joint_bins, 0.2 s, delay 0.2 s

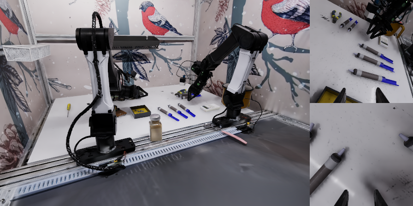R joints 3 80 38 -29 -15 -32, 276 -244 48, 32 30 -90, 62 -78 -4, 37. L joints -18 93 33 24 59 10, 275 63 111, 12 -94 -32, -90 -24 37, 40. Camera -511 336 390, 85 -37 -37, -40 -92 0

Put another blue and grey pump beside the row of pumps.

156 118 122 125 158 176 101 128 128 128 128 128 128 109
